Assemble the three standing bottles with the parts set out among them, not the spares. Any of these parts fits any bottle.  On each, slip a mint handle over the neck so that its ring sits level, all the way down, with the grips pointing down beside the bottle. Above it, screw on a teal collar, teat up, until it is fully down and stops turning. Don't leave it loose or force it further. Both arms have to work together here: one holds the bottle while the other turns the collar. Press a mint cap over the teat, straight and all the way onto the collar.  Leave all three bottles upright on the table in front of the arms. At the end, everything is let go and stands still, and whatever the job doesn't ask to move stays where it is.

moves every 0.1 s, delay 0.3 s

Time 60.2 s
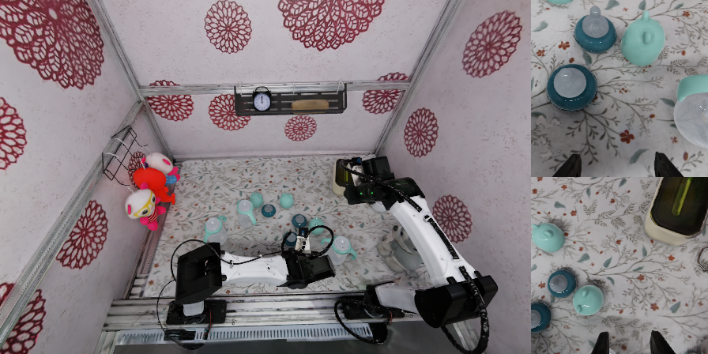C550 R572664368492582556599499516030 L528700334521578560598479493063

L483526522449454503500
L486516514460463503500
L490505508471471502500
L493494496483483501500
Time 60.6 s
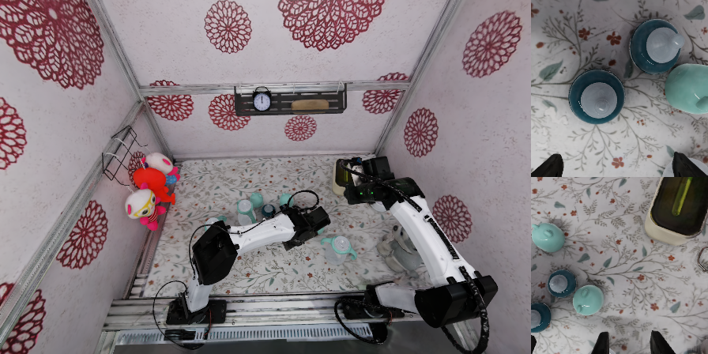C550 R572664368492582556599499516030 L524706349505597525585483550082

L498488493491491499500
L500488492496495499500
L502488496499497498500
L504488499501497498500
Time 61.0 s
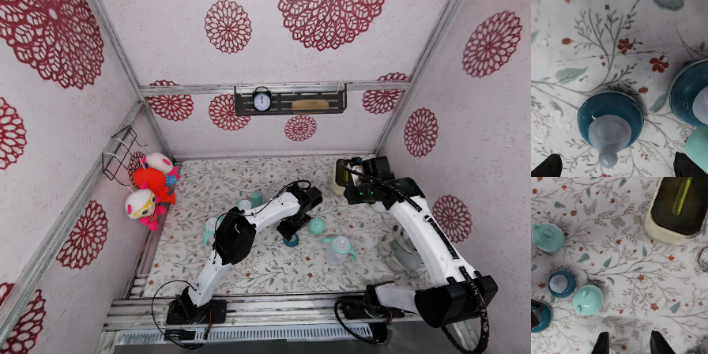C550 R572664368492582556599499516030 L521710352498600501572501570082

L505488500501498497500
L504489501501498497500
L503492500
L502494500
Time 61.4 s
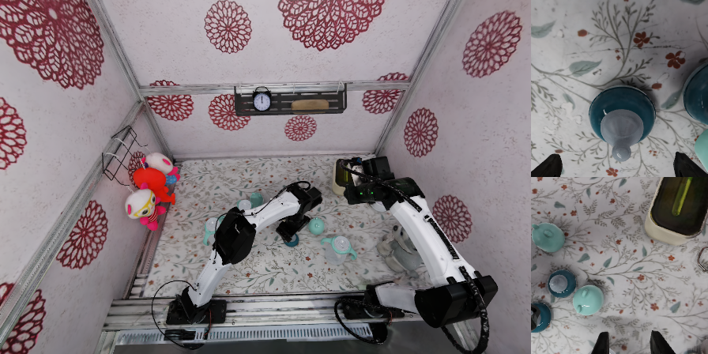C550 R572664368492582556599499516030 L520710351498600499570502571082

L501494500
L501494501
L501495501
L501495501
